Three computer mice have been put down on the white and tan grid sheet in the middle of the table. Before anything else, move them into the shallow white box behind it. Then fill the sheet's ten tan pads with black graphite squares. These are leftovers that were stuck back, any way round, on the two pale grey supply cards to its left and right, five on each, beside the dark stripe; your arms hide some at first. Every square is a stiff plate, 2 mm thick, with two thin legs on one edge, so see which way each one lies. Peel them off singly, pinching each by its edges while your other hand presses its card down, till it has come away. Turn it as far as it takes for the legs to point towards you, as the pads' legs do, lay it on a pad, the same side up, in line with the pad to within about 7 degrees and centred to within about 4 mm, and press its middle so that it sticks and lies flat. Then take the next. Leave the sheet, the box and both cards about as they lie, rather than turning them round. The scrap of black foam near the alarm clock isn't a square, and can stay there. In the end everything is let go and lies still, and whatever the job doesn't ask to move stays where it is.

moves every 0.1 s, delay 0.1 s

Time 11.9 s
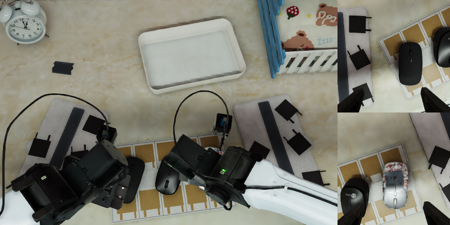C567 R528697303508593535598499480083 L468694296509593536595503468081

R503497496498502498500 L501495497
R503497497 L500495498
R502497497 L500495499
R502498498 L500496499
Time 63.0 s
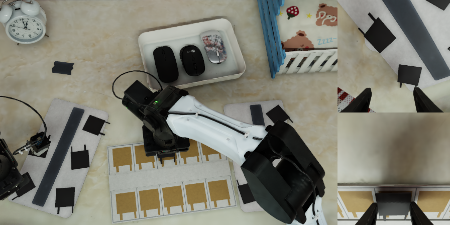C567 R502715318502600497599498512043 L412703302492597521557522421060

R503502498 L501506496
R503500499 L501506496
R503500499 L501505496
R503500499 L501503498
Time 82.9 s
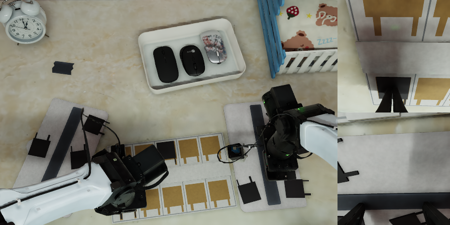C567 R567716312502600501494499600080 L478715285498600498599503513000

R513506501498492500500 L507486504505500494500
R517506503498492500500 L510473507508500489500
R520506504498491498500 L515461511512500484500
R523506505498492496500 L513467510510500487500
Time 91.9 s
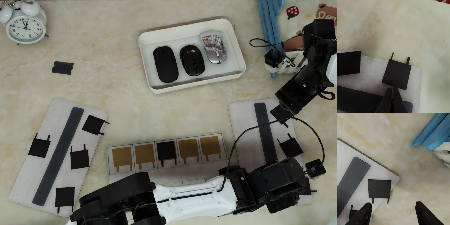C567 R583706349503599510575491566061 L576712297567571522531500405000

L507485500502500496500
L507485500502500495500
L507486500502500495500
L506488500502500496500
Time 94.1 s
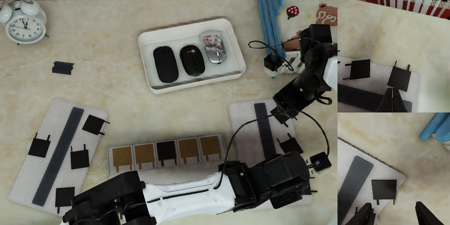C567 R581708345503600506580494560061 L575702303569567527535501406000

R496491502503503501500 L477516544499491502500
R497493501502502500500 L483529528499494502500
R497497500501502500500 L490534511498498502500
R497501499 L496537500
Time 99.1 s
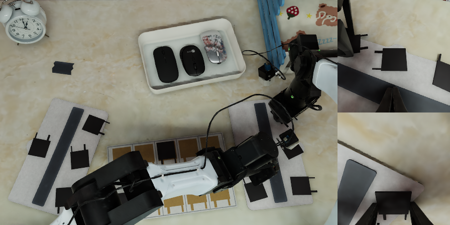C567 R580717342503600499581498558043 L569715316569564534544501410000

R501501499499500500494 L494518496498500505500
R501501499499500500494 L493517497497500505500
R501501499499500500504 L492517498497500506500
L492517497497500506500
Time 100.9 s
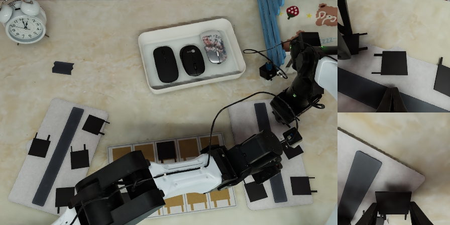C567 R580713341503600496581500558043 L570715316567566533543501410000

R497462508509501501500 L488428495498499503500
R493460504510502501500 L484407493499499500500
R486461497510504501500 L472405487499497497500
R480464490509506501500 L462410483499495495500
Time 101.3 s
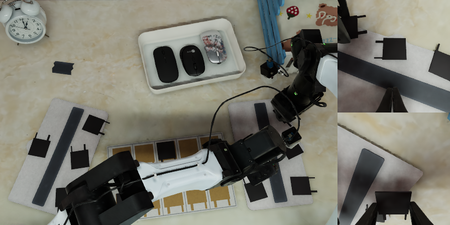C567 R578709340503600498582499557043 L562707313557577529544501410000

R474472480507509502500 L448433477498493497500
R471476476506511502500 L439457473496492500500
R470479474507513502500 L437472472496491501514
R469480476508513503500 L437475474496490500505
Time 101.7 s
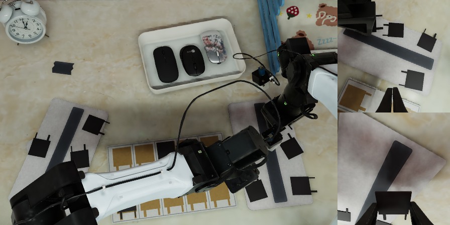C567 R571707331503600496585499553043 L545699304551582526548498412002

R469481477509514503500 L437475487495485498506
R468481480509515503500 L437476499493480496500
R467482481509515504500 L437479513491475496512
R467483481509516504500 L433484522490471496509
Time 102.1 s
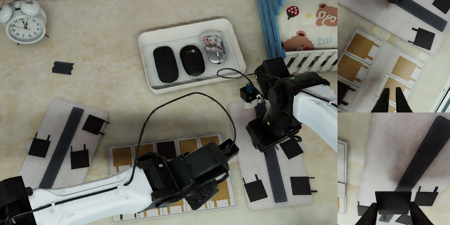C567 R561706319504600495590499544043 L521701297539589523560494420010

R467484479509516504500 L433486523490469497513
R467485479509516505500 L433487519490470497509
R466485479509516505500 L435487518491470497513
R466485480508517505500 L434488519492470498509
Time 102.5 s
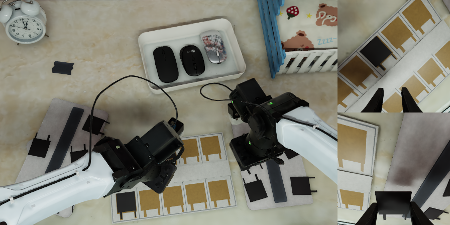C567 R551706308504600495594498535043 L496704304526594520583489446027

R465486480508517506500 L433490518493470499514
R465487479508517506500 L433492518494470501510
R467492480508517506500 L435491517496471502513
R468495482507516506500 L437491517498472502508
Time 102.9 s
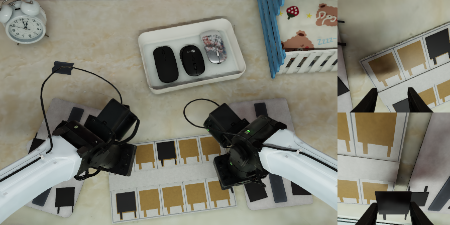C567 R540707295504600495597497524043 L470707310513598513598490484047

R475502492507514507500 L445489516501476502509
R482507500507511507500 L452488514502479502506
R487508507507508507500 L465487513504485502506
R488506511507505506500 L472487513505488503500
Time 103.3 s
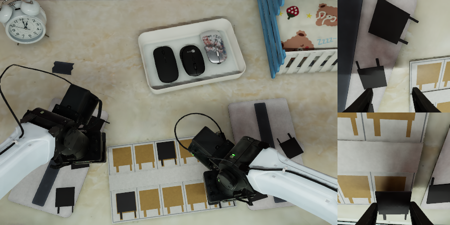C567 R536711290503600495599497515043 L455708312507599510599492507056

R488500512507503506500 L483486511507493502500
R489494512507502506500 L491486510507496501500
R490491511506501505500 L497486510508498500500
R491490510506501505500 L498486510508499500500
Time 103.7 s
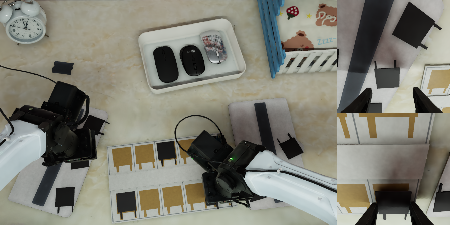C567 R535714290502600496599498512043 L450708313504600508599494514058

R492490510506501505500 L498486511508499500500
R492490510506500505500 L498486511508499500500
R493490509505500504500 L498486510508499500500
R495491507504500503500 L499488509507499500500
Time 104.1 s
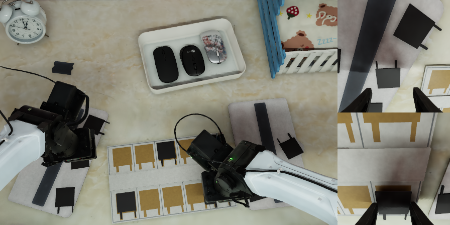C567 R534714291500600498599500511043 L449707314504599511599495514058

R496492506504500502500 L500492507505499500500
R497495505503500501500 L501497505
R498496504 L501498503
R498498503 L501499503
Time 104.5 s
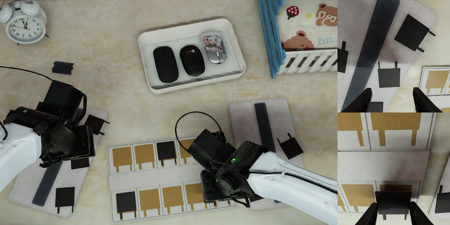C567 R533713292499600500599501512043 L449705314503599514599495515058

R499498502 L502499502
L502499502
L501499501
hold
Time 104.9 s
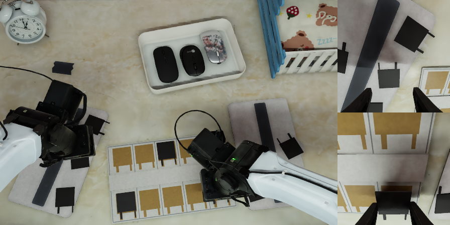C567 R533712293498600501599501512043 L449705315503599515599494515058

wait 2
R501503499498500499500
R502505498497499498500
R503508497496499497500
R505512495495499495500
R506514494495500495500
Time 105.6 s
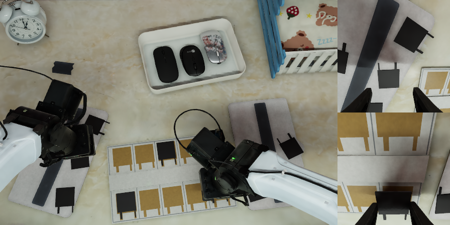C567 R533712293499600501599501512043 L449705315503599515599494515058

R507514494495500495500
R506510495496499496500
R505509495496499497500
R505508495497499497500
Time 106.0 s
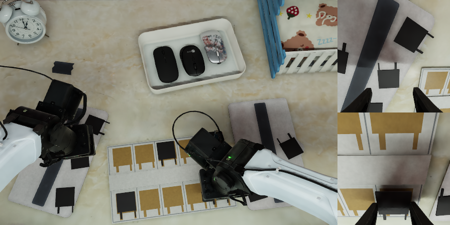C567 R533714293501600500599499512043 L449705315503599515599494515058

R505508495497499497500
R505508496497499497500
R505508496497499497500
R504507496497500498500
R503504497
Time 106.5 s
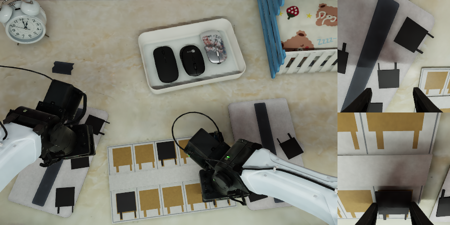C567 R533715292502600498599498512043 L449705315503599515599494515058

R503502497
R502502497
R502502497
R502502497
R502502498
R501501499
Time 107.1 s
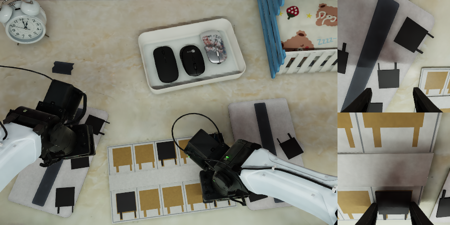C567 R534716292503600497599498512043 L449705315503599515599494515058

hold
hold
hold
R500500500500500499514
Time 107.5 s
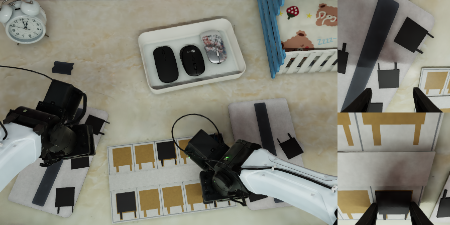C567 R534716291503600497599498512043 L449705315503599515599494515058

R500500500500500499509
hold
hold
hold
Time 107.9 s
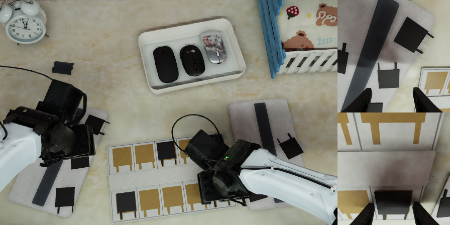C567 R534716291503600496599498512053 L449705315503599515599494515058

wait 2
R497489504504500503500
R494480507507500507500
R492475508508500509500
R491472509509500510500
R493481507507500507500
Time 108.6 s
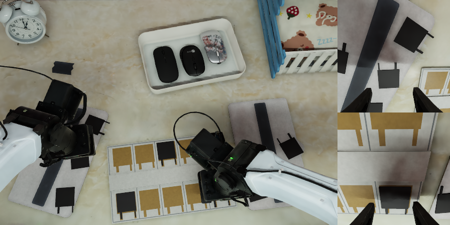C567 R533711292498600501599502512053 L449705315503599515599494515058

R496489505504500504500
R496496505502500502460
R496500505501500500460
R496503504500500499467
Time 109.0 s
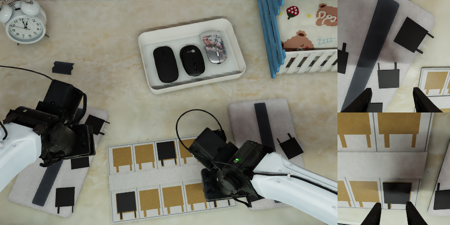C567 R533710292497600502599503512024 L449705315503599515599494515058

R497506503499500498487
R499507503499500498500
R499507503499500498500
R499508502499500498500
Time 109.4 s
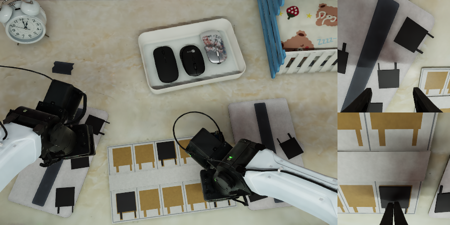C567 R534714291502600497599499512000 L449705315503599515599494515058

R499510502499500498500
R499510502
R499512502500500499500
R499512502
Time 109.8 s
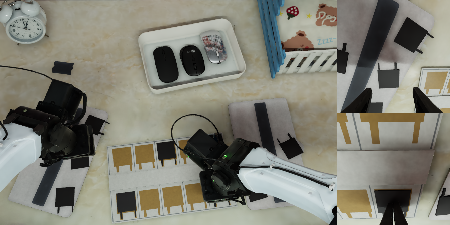C567 R534716291504600495599496512000 L449705315503599515599494515058

R500513501
R501513501
R501513501
R497499504503500503500
R493485507506500507500
R490473510510500511500
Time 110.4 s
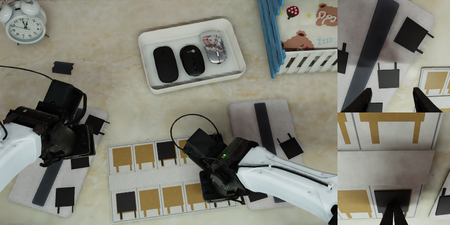C567 R534715291504600495599496512000 L449705315503599515599494515058

R486461513514500515500
R482462510513497514500 L500502500499500500500
R480471505509495511500 L500503499
R467484501508488511500 L500507498496500501500
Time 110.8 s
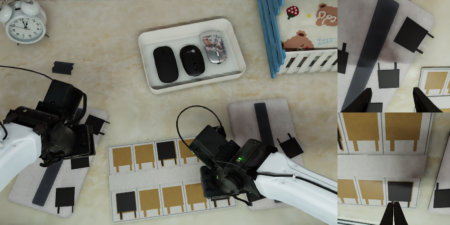C567 R531707294493600505599506512000 L449705315503599515599494515058

R451489497509481514500 L500511497495500501500
R432492495513474519500 L499515495493500502500
R418493496515470523500 L499517494492500502500
R410494496518468525500 L498517494493500502500
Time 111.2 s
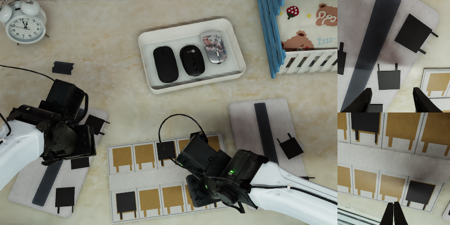C567 R520706290484598509594513531000 L449707315502599512599496515058

R406493496521468526500 L498517494493500502500
R404489496524468528500 L498515494494500501500
R402487497526469528500 L499514494494500501500
R401483498528470529500 L499513494494500501500
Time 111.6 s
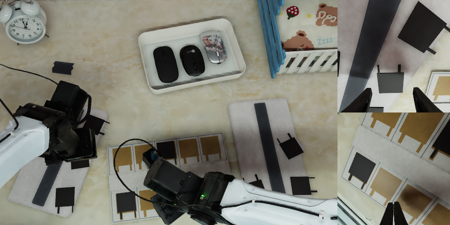C567 R497710286464592514576521562000 L449711313501600506599498515058

R400480499530471529500 L498512494494500502500
R398475499533473530500 L498511495495500501500
R398471499535474530500 L499510495496500501500
R402470503531479527500 L499508496496500501500
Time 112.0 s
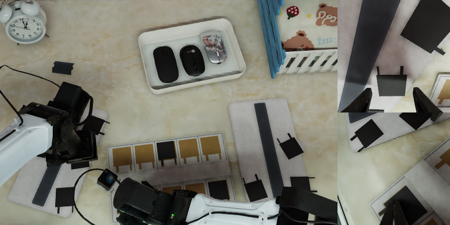C567 R473715283444580519550515586000 L448713312500600502599500515058

R406470506526484524500 L499509495496500501500
R414471513518491520500 L499508496496500501500
R421475515512495516500 L499508496496500501500
R436481513507497512500 L499507496497500501500
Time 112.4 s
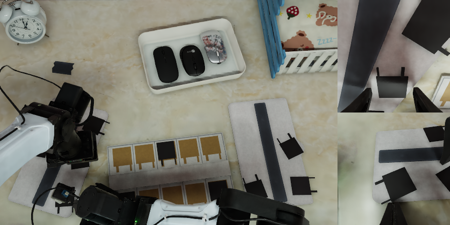C567 R446714285429566524534502594000 L448714312499600501599501515058

R447488510505498508500 L499506496
R464493506503499505500 L499506497
R472496504502499504500 L499506497
R483494501502499504500 L499506496
